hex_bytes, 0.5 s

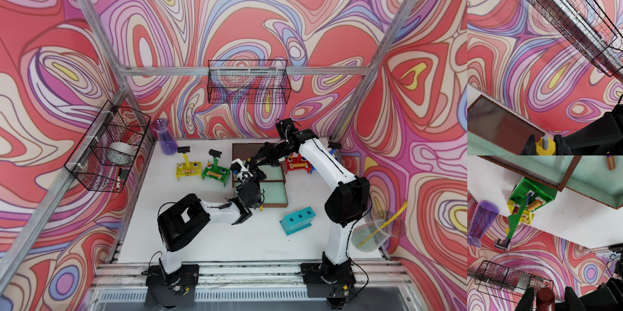R 91 654 509, -76 65 5, 21 31 -93, 26. L 64 631 496, -3 -11 99, 75 -66 -5, 13. Camera 885, -1 77 64, 100 1 0

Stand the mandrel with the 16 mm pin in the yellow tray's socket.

7FA80B6537FC7F5808B647EE7F07FD80D7F0818EAE
